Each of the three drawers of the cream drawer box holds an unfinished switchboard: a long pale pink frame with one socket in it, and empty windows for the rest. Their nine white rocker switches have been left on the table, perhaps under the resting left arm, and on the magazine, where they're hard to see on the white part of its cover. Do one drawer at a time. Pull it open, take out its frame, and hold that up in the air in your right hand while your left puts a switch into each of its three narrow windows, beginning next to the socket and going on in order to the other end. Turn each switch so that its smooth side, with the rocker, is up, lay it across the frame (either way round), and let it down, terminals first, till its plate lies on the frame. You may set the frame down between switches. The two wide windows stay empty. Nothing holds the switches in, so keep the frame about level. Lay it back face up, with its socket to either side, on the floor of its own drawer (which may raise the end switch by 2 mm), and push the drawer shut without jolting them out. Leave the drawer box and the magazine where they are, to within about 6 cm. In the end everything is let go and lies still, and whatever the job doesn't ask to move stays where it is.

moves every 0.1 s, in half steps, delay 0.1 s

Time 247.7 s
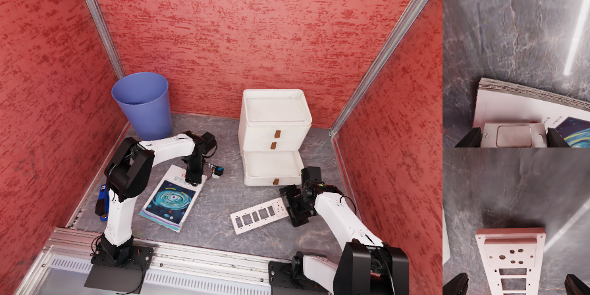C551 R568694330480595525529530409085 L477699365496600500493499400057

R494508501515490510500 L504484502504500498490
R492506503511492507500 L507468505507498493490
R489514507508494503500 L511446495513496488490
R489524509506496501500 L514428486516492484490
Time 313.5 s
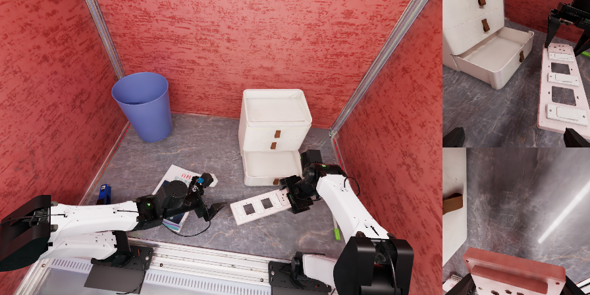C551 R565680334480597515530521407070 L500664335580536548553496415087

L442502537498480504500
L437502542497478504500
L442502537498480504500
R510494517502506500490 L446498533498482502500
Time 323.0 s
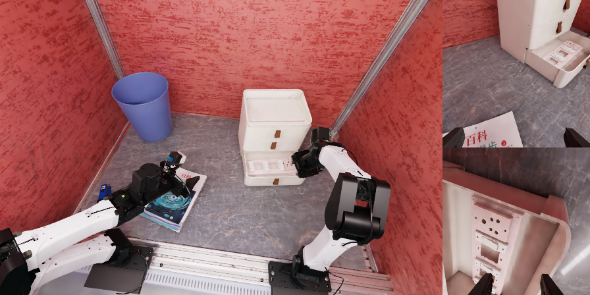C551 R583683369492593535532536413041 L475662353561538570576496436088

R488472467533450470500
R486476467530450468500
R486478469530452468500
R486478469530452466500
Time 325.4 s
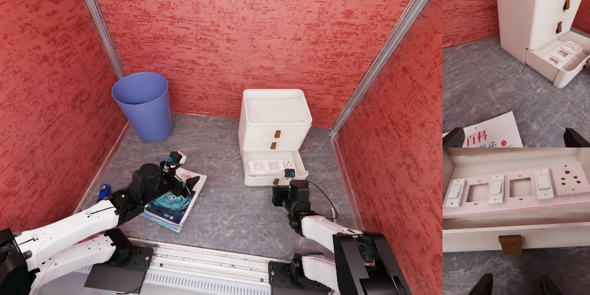C551 R566695355495562579600506502041 L475662353561538570576496436088

R497496508509496491500
R498500504507496491500
R498502504507496491500
R499496506507498493500
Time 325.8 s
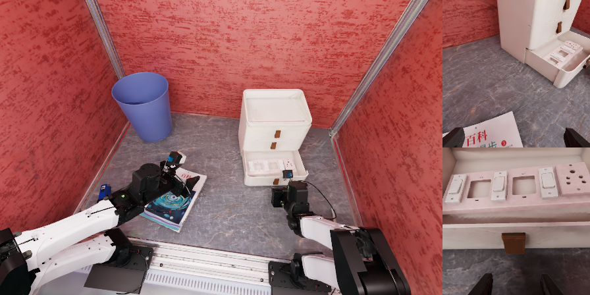C551 R566697354495562578600503504041 L475662353561538570576496436088

R501490508509498495500
R501484510510498497500
R501484510510500497500
R501486508510500497500
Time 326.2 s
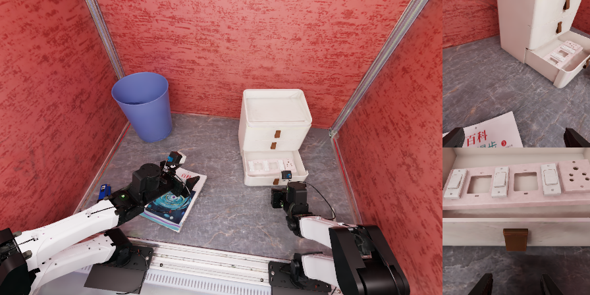C551 R565697354495562578600502505041 L475662353561538570576496436088

R501486510510500497500
R501488508508500497500
R501490506
R500494502
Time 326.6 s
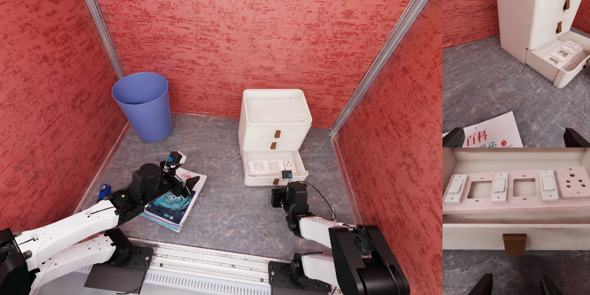C551 R566696355496560580600501505041 L475662353561538570576496436088

hold
hold
hold
R498500518504500502500
R498500536508500501500
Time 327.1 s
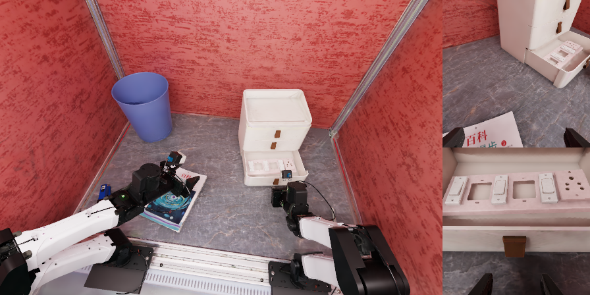C551 R566696355496559581600500505041 L475662353561538570576496436088

R496494565514500502500
R495480589522500501500
R496462585527500503500
R497458591531500502500
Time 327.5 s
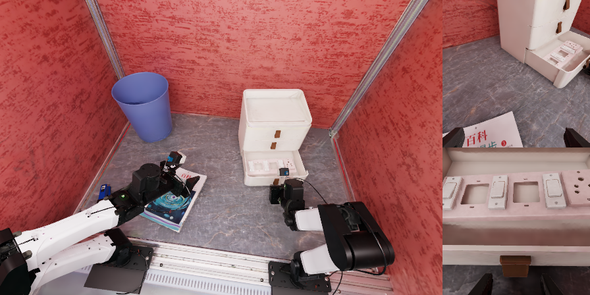C551 R565699363496558582600500505041 L475662353561538570576496436088

R495462595531500502500
R494464614532498502500
R494466618531498502500
R495470607529498503500
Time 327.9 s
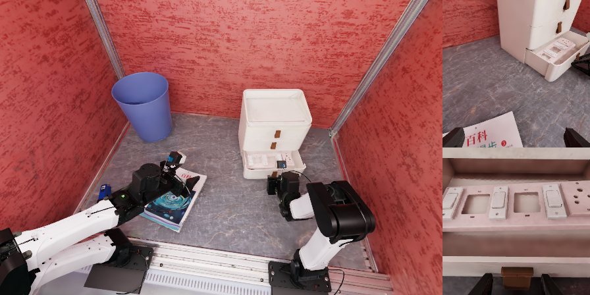C551 R564699375496551586600499505041 L475662353561538570576496436088

R496474597527498503500
R496476585525498503500
R497476575523498503500
R498476565519498504500
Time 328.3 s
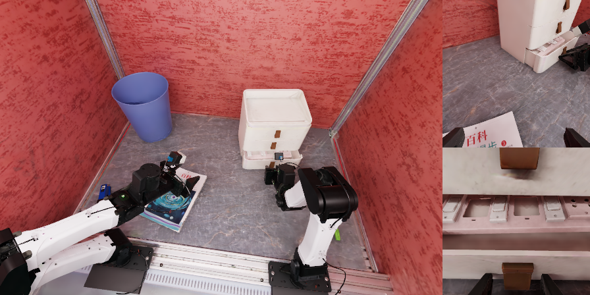C551 R564699387496544590600499505041 L475662353561538570576496436088

R499476559519498504500
R498476553517498504500
R498478549517498504500
R499478542514498502500
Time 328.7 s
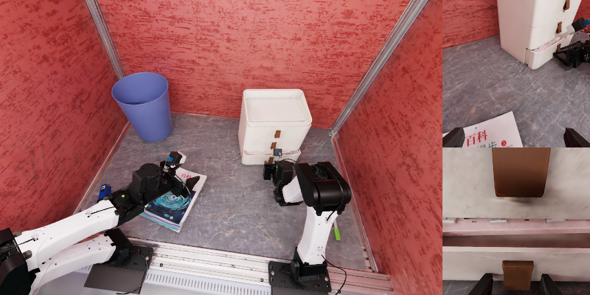C551 R563699392496541591600499505041 L475662353561538570576496436088

R499478538514498502500
R498478536514498502500
R500478536515498504500
R501478538514498502500
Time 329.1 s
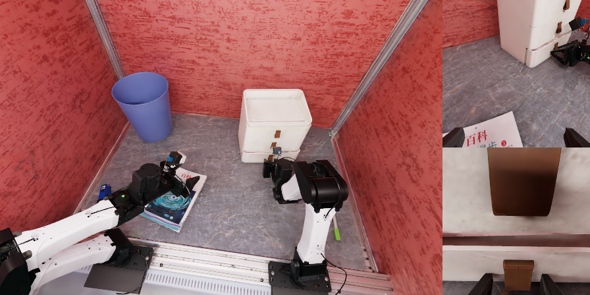C551 R563699395496539592600499505041 L475662353561538570576496436088

R501480538512498503500
R500480532512498503500
R501480528510498503500
R501480522510498503500
